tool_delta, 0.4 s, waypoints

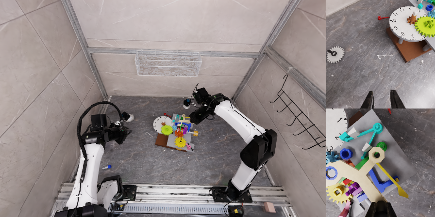R 198 648 468, -21 95 22, 76 2 65, 13. L -173 627 377, 46 67 58, 78 1 -63, 22. Camera 849, 2 76 65, 100 -3 0

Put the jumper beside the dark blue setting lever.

R509505512497503501487 L500500500500500500499
